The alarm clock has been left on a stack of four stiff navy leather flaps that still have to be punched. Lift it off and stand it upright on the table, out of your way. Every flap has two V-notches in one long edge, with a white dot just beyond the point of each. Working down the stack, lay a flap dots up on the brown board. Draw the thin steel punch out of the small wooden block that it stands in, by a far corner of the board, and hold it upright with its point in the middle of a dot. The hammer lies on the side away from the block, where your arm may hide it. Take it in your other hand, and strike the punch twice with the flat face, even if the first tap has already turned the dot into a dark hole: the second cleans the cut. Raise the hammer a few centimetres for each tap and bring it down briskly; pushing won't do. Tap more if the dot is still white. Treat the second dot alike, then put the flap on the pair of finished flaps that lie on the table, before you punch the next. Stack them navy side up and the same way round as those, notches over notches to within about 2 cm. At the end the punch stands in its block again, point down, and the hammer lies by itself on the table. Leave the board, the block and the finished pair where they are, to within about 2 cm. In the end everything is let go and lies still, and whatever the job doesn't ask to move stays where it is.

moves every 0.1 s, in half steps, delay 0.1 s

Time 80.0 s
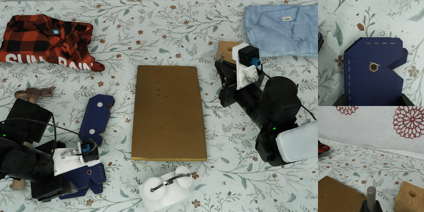C562 R535645359453512587588500547006 L452668295534594509526500403061

hold
hold
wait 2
L497504501
L497510501502500501490
L496516500
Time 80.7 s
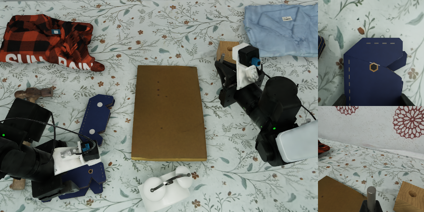C562 R535645359453512587588500547006 L453668295535593509526500403061

L493520496
L495516497499500502518
L497510501499500502518
L499506502499500502515
L498506499
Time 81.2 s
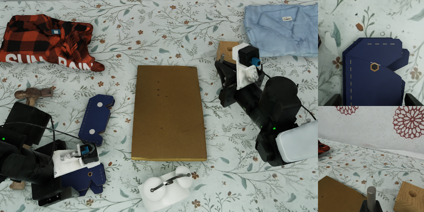C562 R535645359453512587588500547006 L452670295535593510526500403076

L500488504502500501500
L502472508507500499500
L501452510507498499500
L502434513508498498500
L502442529500474500500
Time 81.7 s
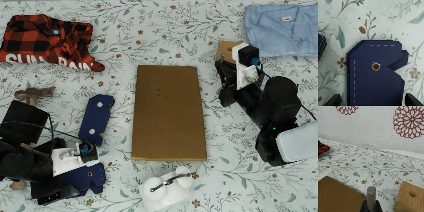C562 R535645359453512587588500547006 L453666296536592513526503403077

L502462538489450503500
L504478562487424502505
L506486584490406501505
L509488594496400503505
L509484603501398503500
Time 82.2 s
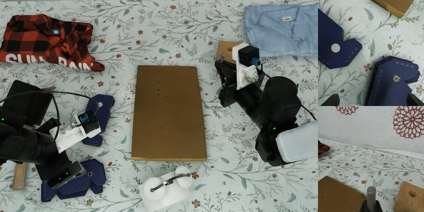C562 R535645359453512587588500547006 L455660305531593520554499416081

L511482607503398502505
L510480609506398501500
L514482606506406501500
L517480606508412502500
L515490588508430502500
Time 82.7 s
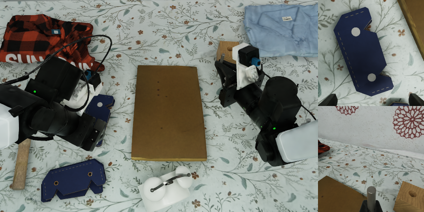C562 R535645359453512587588500547006 L460659323517594530590498456086

L511502570508444502500
L500524541507462504500
L495540525507476504500
L493544517506484506500
L492550507503490506500
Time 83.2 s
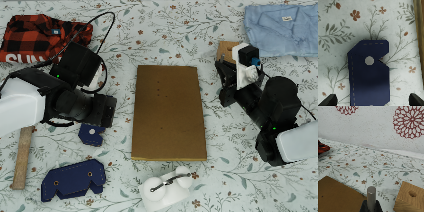C562 R535645359453512587588500547006 L462662332509594534598498479086

L492544507502492508500
L493536505502492508500
L493520508505492507500
L493512508505494507500
L493508505505494507500
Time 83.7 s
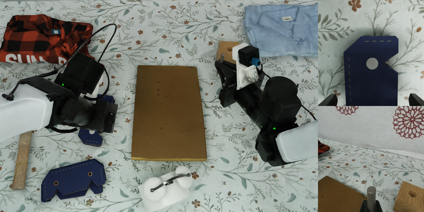C562 R535645359453512587588500547006 L462668332508594533598498481086

L493508505503494506500
L491508504502494508500
L492508502502494508500
L494508503503496506500
L496506503
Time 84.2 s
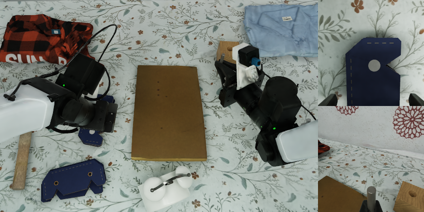C562 R535645359453512587588500547006 L462669332506594534598500482086

L496502503
hold
hold
hold
hold
